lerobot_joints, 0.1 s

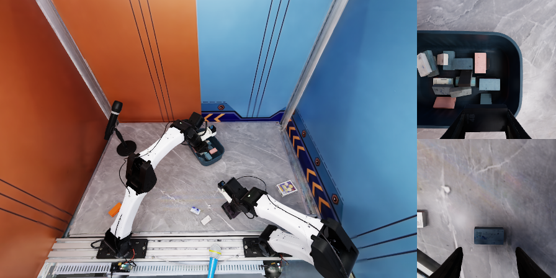R joints 43 62 32 -42 1 4, 159 -163 49, 25 19 -95, 61 -79 0, 63. L joints -34 137 134 -62 11 21, 446 -36 125, 23 -38 -90, -84 -54 1, 44. Camera -126 -61 874, 64 0 -76, -1 -100 -1
{"right_j1.pos": 42.8, "right_j2.pos": 62.0, "right_j3.pos": 32.1, "right_j4.pos": -42.1, "right_j5.pos": 1.0, "right_j6.pos": 4.3, "right_grip.pos": 67, "left_j1.pos": -34.1, "left_j2.pos": 137.2, "left_j3.pos": 134.2, "left_j4.pos": -62.4, "left_j5.pos": 11.3, "left_j6.pos": 20.9, "left_grip.pos": 47}

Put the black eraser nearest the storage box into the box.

{"right_j1.pos": 42.8, "right_j2.pos": 62.0, "right_j3.pos": 32.1, "right_j4.pos": -42.1, "right_j5.pos": 1.0, "right_j6.pos": 4.3, "right_grip.pos": 67, "left_j1.pos": -34.8, "left_j2.pos": 139.1, "left_j3.pos": 131.8, "left_j4.pos": -58.7, "left_j5.pos": 11.1, "left_j6.pos": 21.7, "left_grip.pos": 34}
